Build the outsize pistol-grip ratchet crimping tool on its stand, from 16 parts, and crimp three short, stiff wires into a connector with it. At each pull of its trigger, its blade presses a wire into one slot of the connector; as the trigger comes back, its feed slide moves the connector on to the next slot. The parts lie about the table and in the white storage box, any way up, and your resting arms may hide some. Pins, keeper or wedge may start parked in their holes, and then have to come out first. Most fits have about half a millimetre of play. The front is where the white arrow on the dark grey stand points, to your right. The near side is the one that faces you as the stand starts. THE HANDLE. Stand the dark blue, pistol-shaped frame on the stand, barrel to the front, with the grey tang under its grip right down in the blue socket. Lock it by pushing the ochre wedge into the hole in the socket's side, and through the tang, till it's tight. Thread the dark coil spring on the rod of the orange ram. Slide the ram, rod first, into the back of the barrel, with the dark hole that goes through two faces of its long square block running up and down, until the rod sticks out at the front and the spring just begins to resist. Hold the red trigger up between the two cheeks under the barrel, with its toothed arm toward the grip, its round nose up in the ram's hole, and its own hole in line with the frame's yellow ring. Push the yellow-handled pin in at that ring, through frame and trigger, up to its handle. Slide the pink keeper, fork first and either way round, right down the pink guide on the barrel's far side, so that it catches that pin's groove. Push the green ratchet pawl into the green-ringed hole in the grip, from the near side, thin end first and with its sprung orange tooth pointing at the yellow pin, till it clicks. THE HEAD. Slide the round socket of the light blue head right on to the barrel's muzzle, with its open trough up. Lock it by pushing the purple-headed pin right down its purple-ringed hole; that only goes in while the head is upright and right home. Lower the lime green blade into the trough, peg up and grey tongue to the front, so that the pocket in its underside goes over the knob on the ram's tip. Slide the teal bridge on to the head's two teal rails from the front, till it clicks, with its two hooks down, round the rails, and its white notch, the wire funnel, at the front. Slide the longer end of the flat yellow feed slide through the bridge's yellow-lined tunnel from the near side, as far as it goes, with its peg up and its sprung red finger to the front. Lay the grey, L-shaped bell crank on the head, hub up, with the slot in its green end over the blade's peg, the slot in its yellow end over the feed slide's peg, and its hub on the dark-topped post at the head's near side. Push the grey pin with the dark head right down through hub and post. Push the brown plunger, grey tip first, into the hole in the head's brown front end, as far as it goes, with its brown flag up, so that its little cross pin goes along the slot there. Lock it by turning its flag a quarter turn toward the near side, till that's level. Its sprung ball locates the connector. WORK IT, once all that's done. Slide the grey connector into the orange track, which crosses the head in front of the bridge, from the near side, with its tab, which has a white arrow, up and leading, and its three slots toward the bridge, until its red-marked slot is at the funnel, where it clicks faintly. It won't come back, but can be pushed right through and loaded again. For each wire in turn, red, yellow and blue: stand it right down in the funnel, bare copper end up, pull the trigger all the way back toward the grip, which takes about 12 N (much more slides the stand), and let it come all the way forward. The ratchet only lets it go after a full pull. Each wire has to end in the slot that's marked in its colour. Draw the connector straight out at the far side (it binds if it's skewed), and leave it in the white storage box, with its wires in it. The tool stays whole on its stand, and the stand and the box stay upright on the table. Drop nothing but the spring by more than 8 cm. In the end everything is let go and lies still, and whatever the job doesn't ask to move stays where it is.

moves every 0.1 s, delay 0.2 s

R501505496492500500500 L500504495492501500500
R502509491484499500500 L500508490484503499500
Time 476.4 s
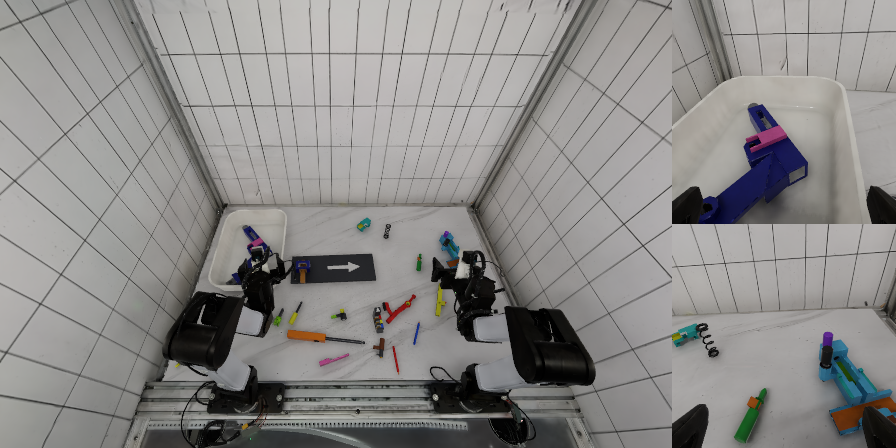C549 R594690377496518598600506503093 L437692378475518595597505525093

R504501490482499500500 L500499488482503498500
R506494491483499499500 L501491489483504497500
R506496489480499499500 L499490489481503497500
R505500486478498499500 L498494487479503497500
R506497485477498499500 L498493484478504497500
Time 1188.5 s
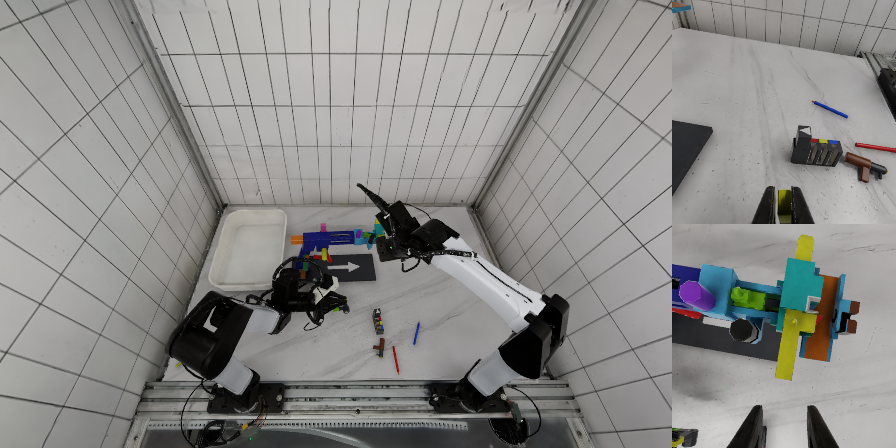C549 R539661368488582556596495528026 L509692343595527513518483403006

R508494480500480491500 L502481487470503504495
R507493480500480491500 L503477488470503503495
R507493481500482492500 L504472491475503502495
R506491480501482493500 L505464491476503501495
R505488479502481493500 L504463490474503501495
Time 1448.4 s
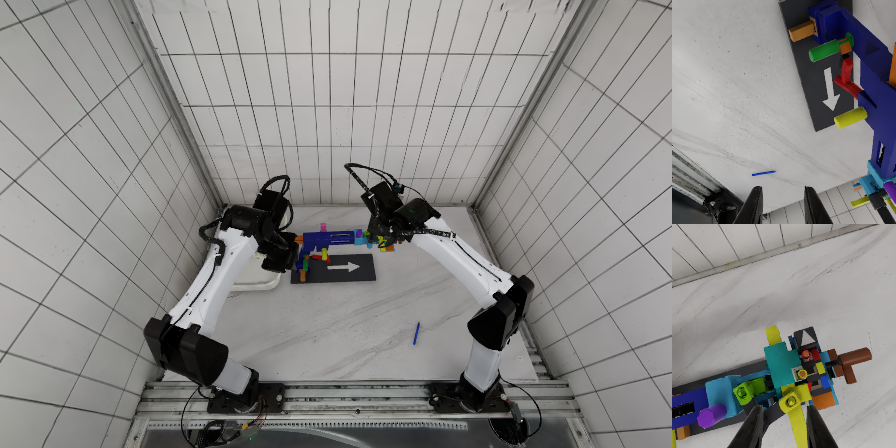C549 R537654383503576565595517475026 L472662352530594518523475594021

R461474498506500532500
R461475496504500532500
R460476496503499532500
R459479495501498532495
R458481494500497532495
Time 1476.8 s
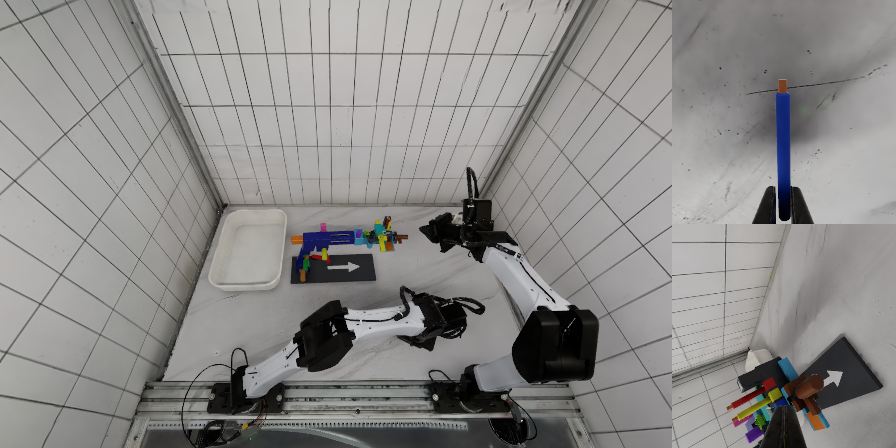C549 R568666389450559564533581451000 L557707323513597521589498455006

L480462526512510492495
L481461525513510492495
L481461524513510492495
R497494490500495498500 L481461522513511492495
R493488480500489497500 L481462523513511492495
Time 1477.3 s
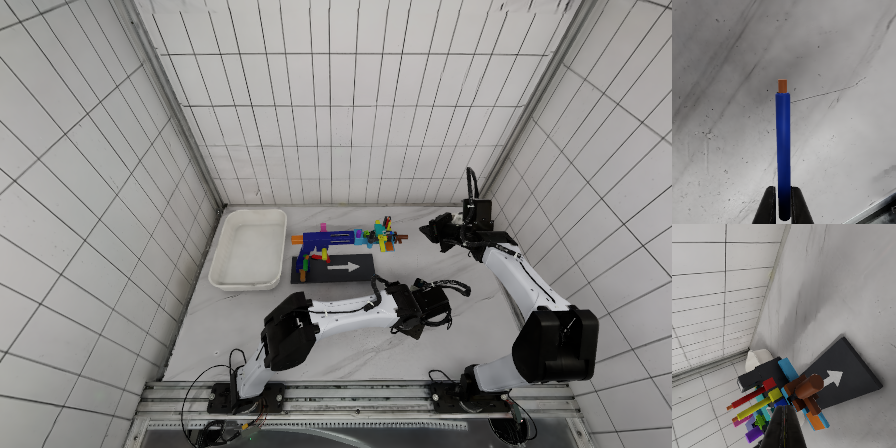C549 R568666389450559564533581451000 L548694328523593529584496446006

R490483471500485495500 L481463523513511492495
R484465462503479494514 L477457524514512491495
R478449455507475494508 L473452525515514490495
R473444452509473494509 L471446524516515489495
R470450449508472494500 L472444523516517488495
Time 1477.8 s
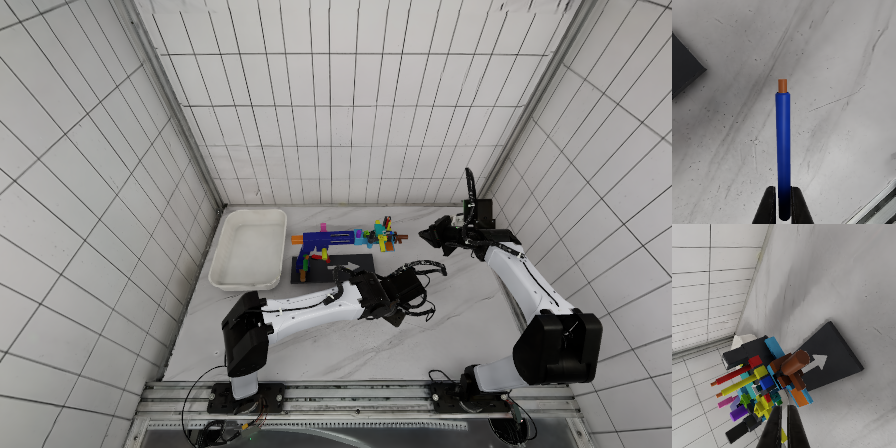C549 R564659380444562555547578459009 L535677335536585538576497435006

R470462452505475494512 L478450519514517489495
R472470456503478495509 L482457516513517490495
R475474460503480495500 L487465513511516492495
R476473462503482496506 L487468513510513492495
R476472464504483496506 L486466515510510491495
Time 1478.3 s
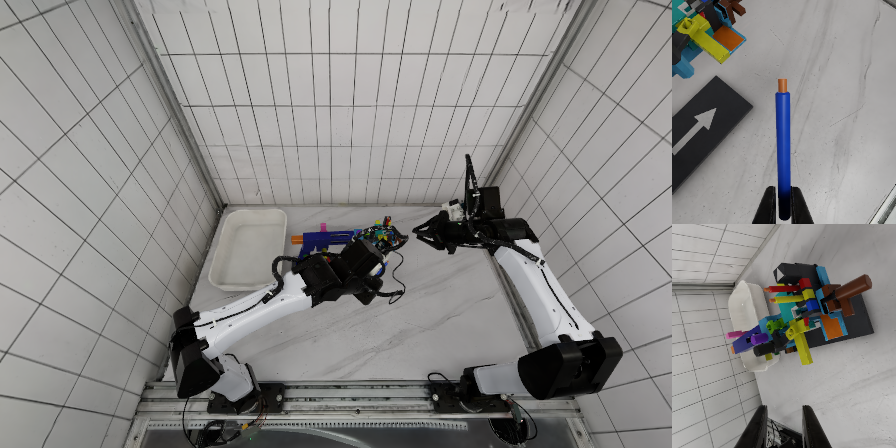C549 R554647368436564542561576479022 L522658342552574544566499425006

R475473464504483497500 L484463517510508490495
R483480472503487498500 L491471513508507492495
R481480473504487498500 L500481508506507494495
R478479474504487497500 L508488504505506495495
R474476474506486497500 L509490504504505496495
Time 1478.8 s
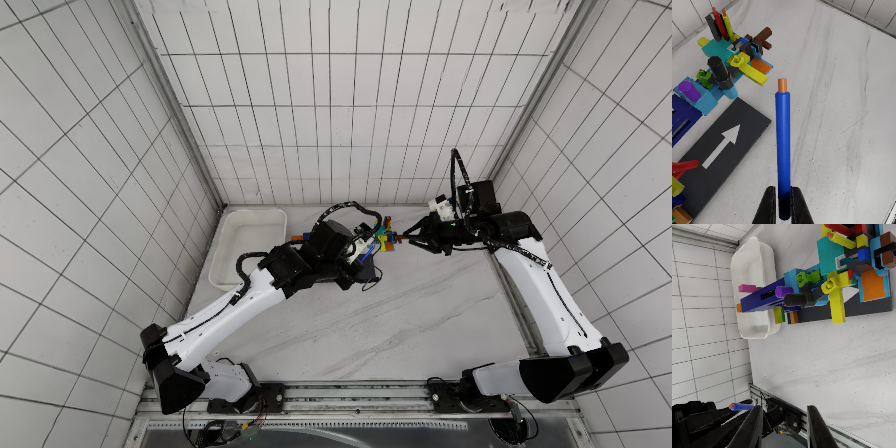C549 R546641360432565534566574492026 L515650346558568546562499422006

R482481481505490498500 L508490505504503496495
R486492486502493498500 L507490506504503496495
R487497489500495497500 L506491506504502496495
R485497490501494498500 L505493505503501497495
R488495491501495499500 L503495503
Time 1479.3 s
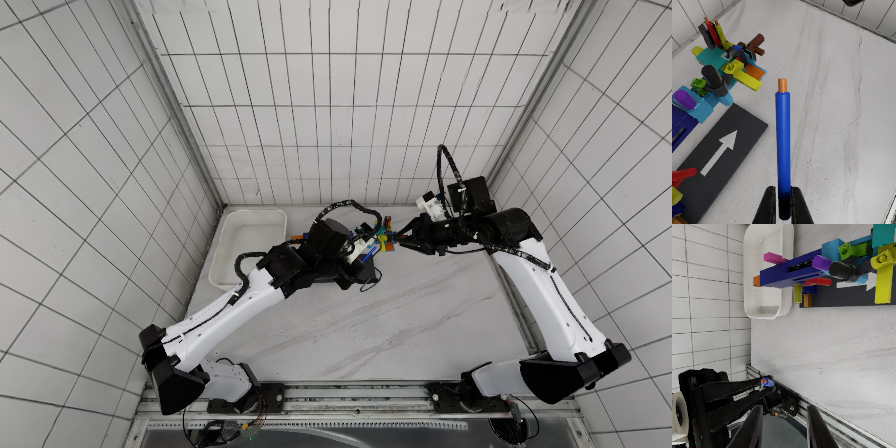C549 R537636353429565528568573505026 L516649346561566545560500420006

R491495492502497499500 L502498502
R492494493502497499500
R491494493502497500500
R491493495502497500500
R491493495502497500500
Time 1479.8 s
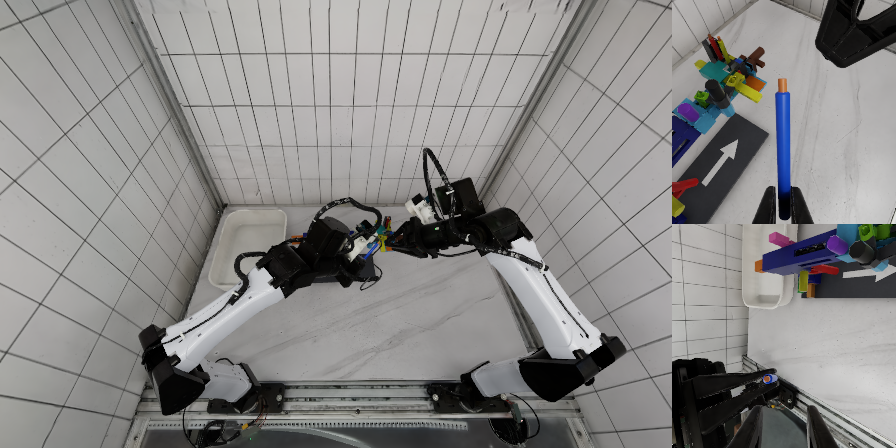C549 R533636350429566524569572508026 L517647347562564546559500419006

R494492497
R497492498
R499491498
R499492498 L499502500
R499492497
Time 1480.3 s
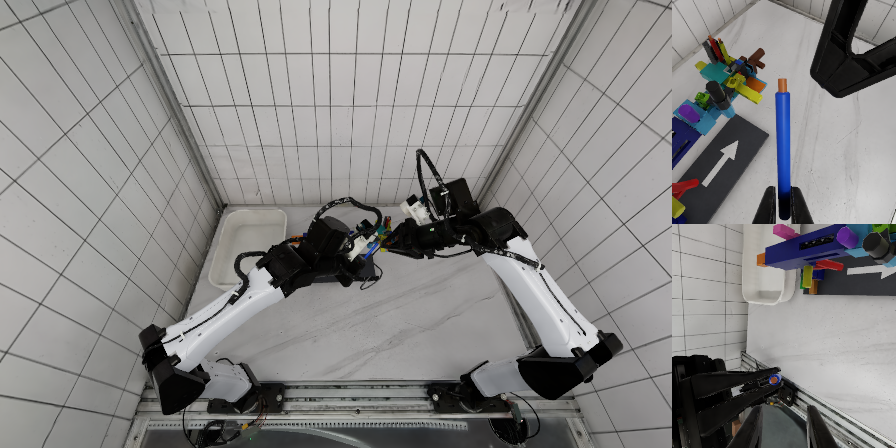C549 R531637350429566523570571510026 L517647347562564546559500419006

R499494497
R499497497
R500499498
hold
hold
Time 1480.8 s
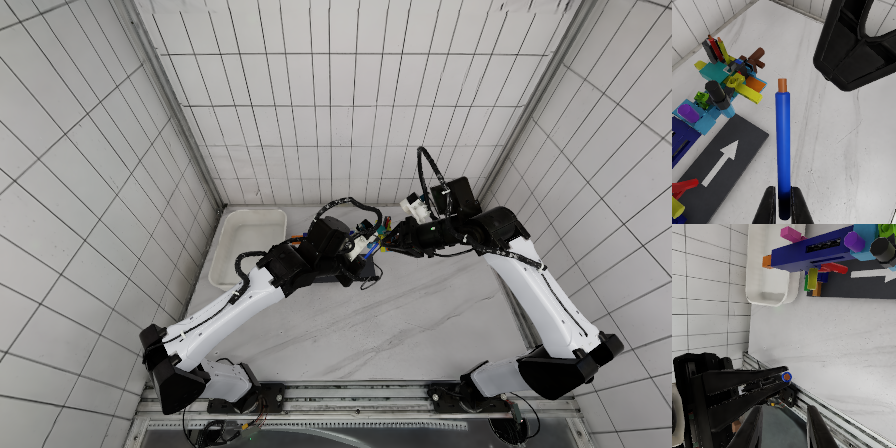C549 R531635350428565524569571512026 L517647347562564546559500419006

hold
hold
R495504503501501501500
R490506507
R488509509
R490509510502502502500
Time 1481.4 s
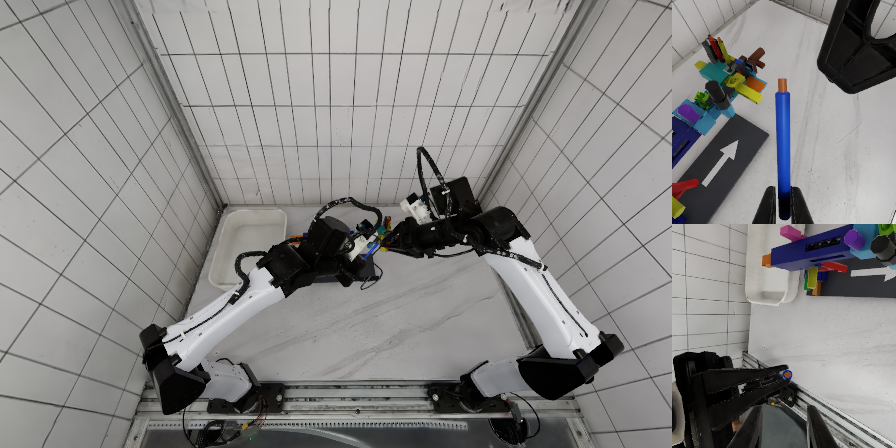C549 R529635349428565524569571512026 L517647347562564546559500419006

R491511509501502501500
R492511507
R492508506500500501500
R492509505
R493511505
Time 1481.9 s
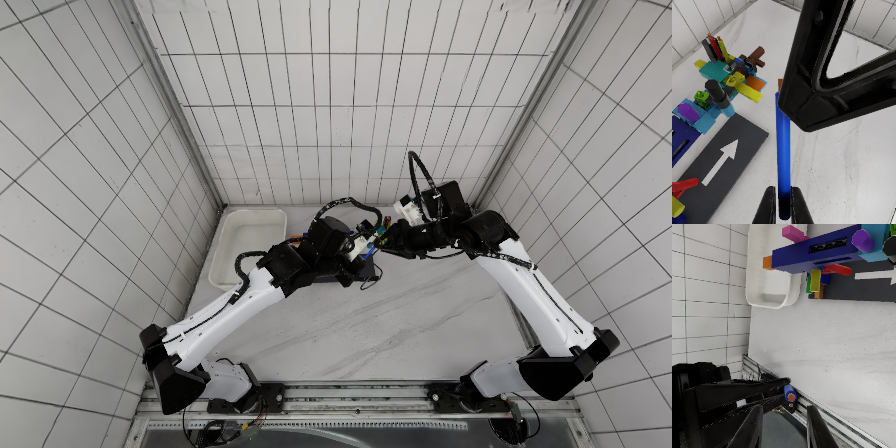C549 R526637351428565525569572512026 L517648347562564545559500419006

R492513504498500499500
R494511504
R496508505
R498506505
R499505504
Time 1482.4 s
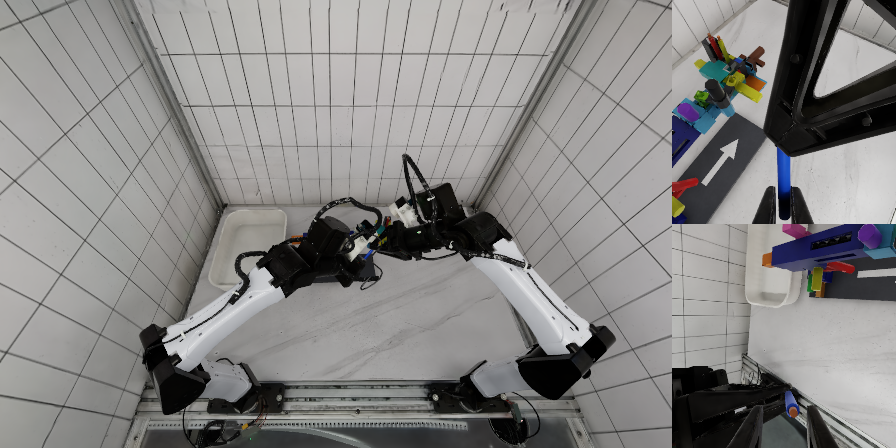C549 R525639351428565523569571512026 L517648347562564545559500419006

R499505504
R498505504
R499505504
R499505503
R500503502
hold
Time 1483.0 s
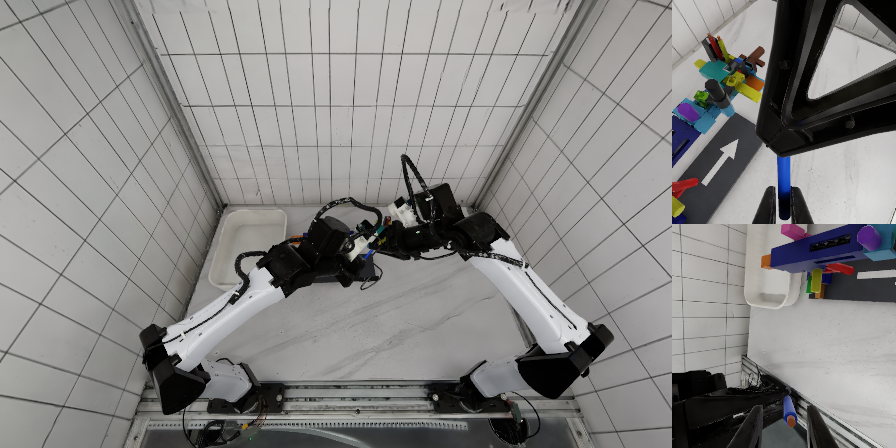C549 R524640352428565524569572511026 L517648347562564545559500419006

hold
hold
R500500500500500500474
R500500499500500500474
R500500499500500501491
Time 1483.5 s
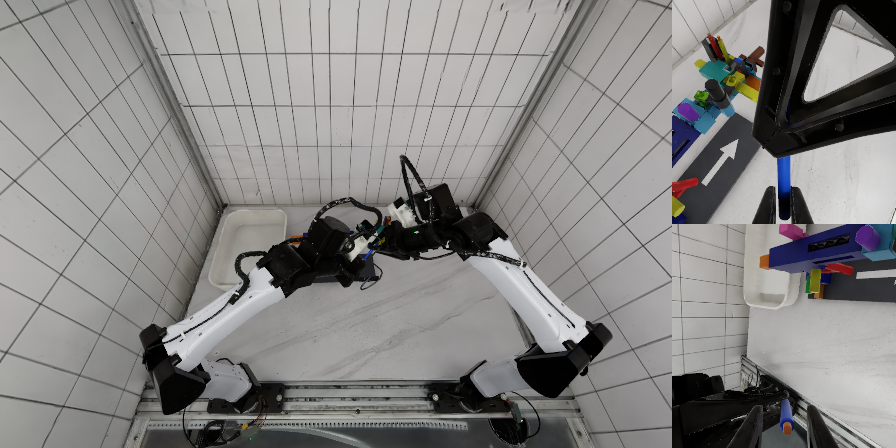C549 R524641352428566524569571511009 L517648347562564545559500419006

R500500499501500500495
R500500499501500500495
R501499499501499500495
R501499499
hold
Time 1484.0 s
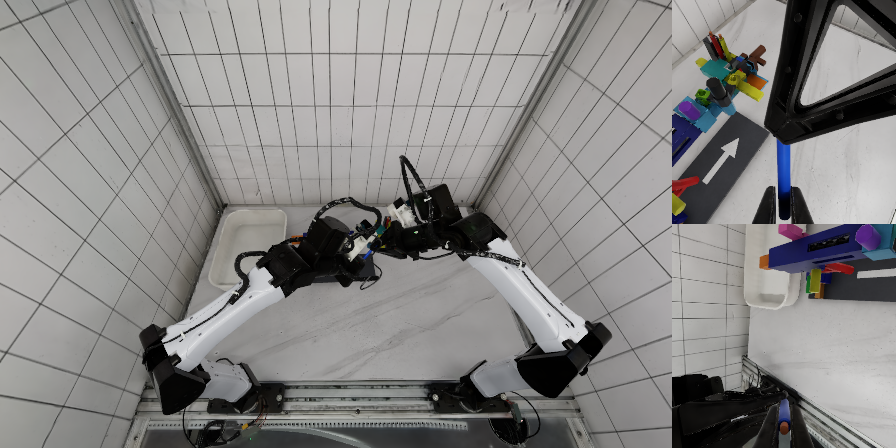C549 R524641352428565524568572512006 L517648347562564546559500420006

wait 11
L501500500500500500516
L500500500500500500516
L500500500500500500513
R500499500498502501495
R499498500498503501495
R499498500498503501495
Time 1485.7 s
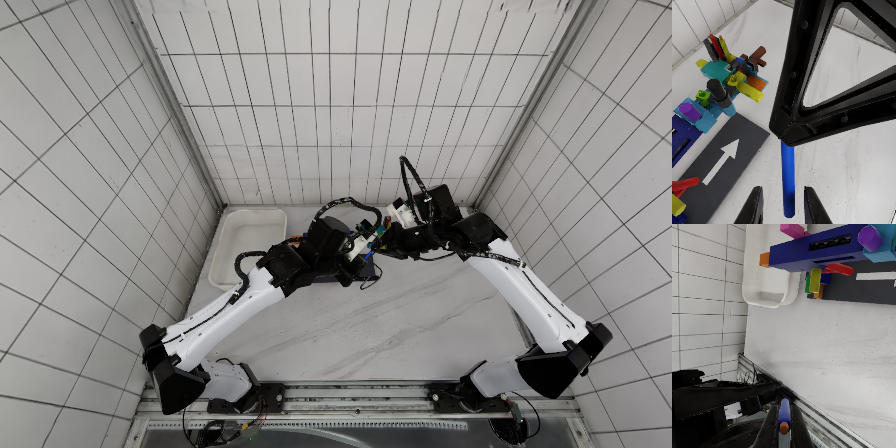C549 R524641352428566523569571514006 L517648347562564546559500420021

R500498501498503501495 L494497495499500500500
R500498501 L489494492499500501500
R500498501 L486493488498501502500
R500498501 L488495490
R499498501 L486489490499500501500
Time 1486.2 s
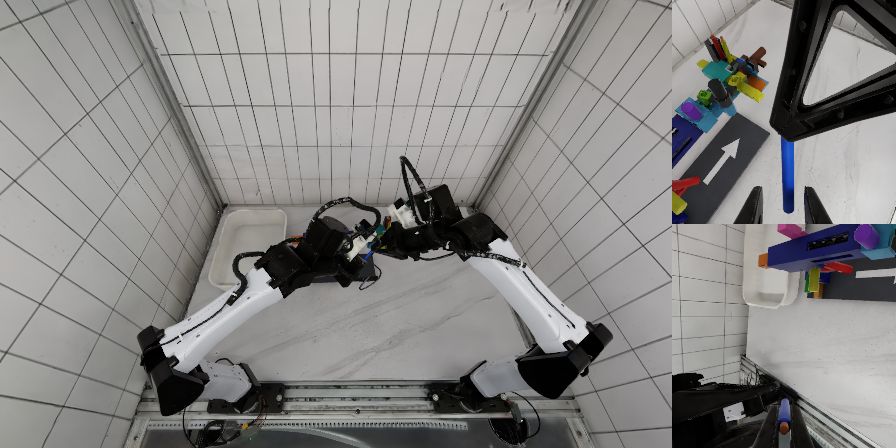C549 R524641352428566523569572511006 L515646346562564546559500420021

R499498501 L485481489500500499500
R499498500 L487480491
R499498500 L490482494
R499498500 L494491497
R499498500 L496497499
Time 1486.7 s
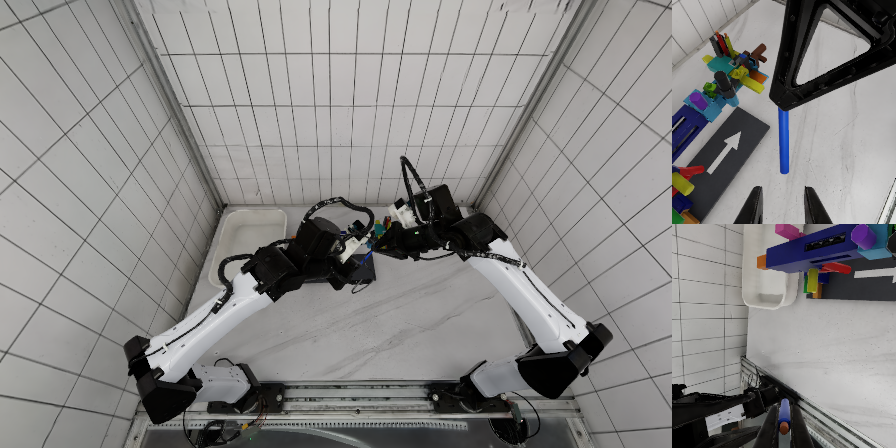C549 R524641352429566524569571510006 L512642343562563546559500420021

R499498500 L496498499
R499498500 L496498500
R499498500 L497497500
R500498501 L499498500
hold
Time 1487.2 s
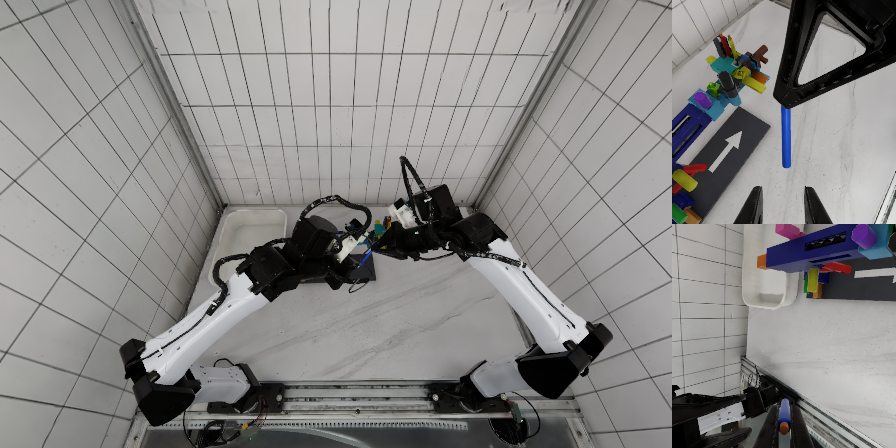C549 R524641352429566524569571510006 L511642343562564546560500420021

hold
hold
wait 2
R507499503502503496495 L487504507499496502500
R515498505503506491495 L474508513497492503500
R520498506503508487495 L464511516496489503500
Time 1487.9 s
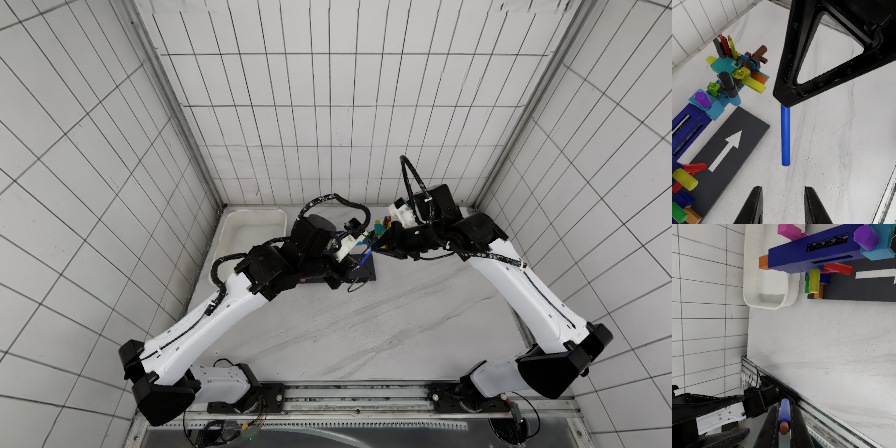C549 R524641352429566525569571511006 L510641343562564546560500420021

R521503510503510484495 L461512515496488503500
R519511514502512482495 L460512512496488503500
R516519516501512481495 L462514511495489503500
R515522519501512481495 L462516512495488503500
R515520521501513481495 L461517513495488504500
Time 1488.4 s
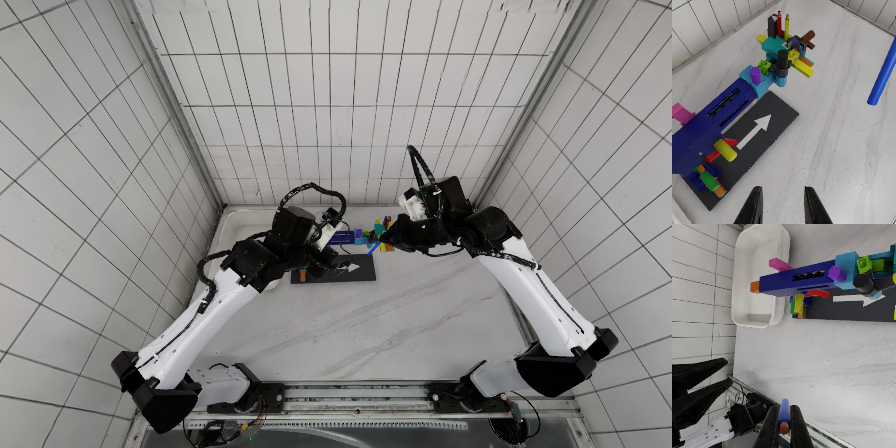C549 R530636355441571538579561509006 L495643352551567554574499432021

R515516521502513482495 L463517512495489504500
R514515522502512482495 L462515513495489503500
R515516523502513482495 L462516514495488503500
R515517523502513483495 L464517514495488503500
R516520528503514481495 L478515507495493502500
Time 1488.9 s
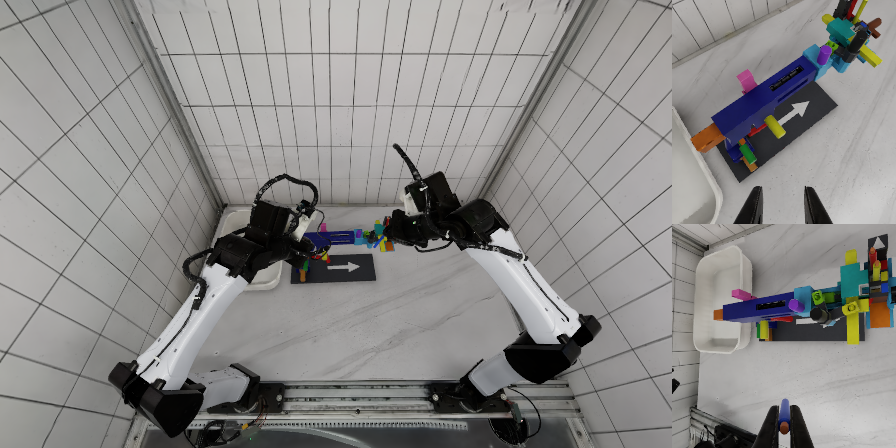C549 R533637363459577549589546502006 L478646360538570560585499447021

R518521532504516479495 L491515502495497502500
R518521539505517477495 L499514499496500501500
R519523542505518476495 L500513498496501501500
R519523541504517478495 L500512498497501501500
R518523536503515480495 L500512498497500501500
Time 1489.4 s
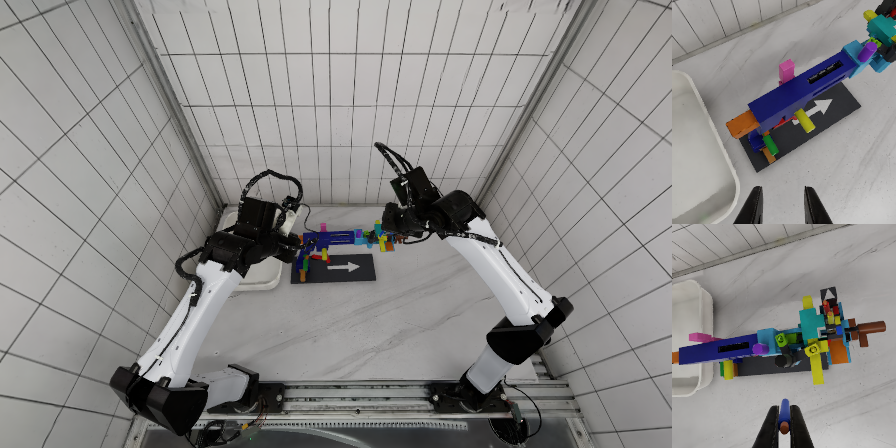C549 R537641376484578560596526491006 L473647362534571561588499453021

R516521530502513483495 L500510499497500501500
R514516520501510488495 L500505500
R512518513500508491495
R510521508499506493495
R508524508499505494495
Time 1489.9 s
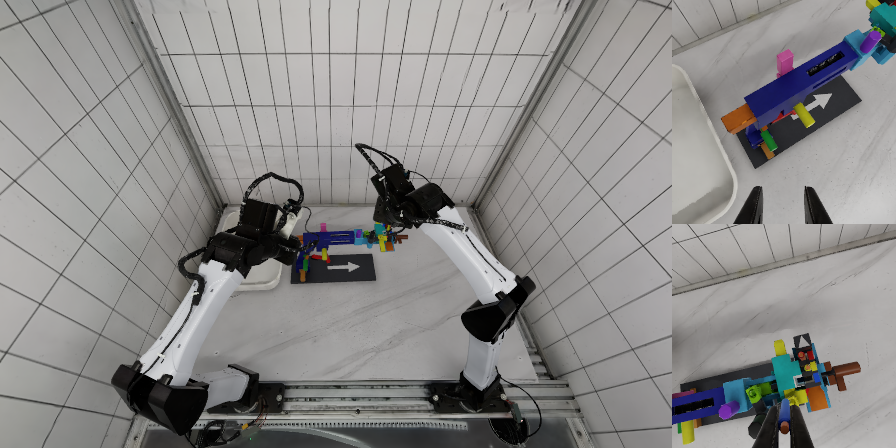C549 R539646386503576565597512481006 L473649362533573559588498453021

R506525507499505494495
R506520507500504495495
R506516507500504496495
R506516506500504497495
R506516505500504496495
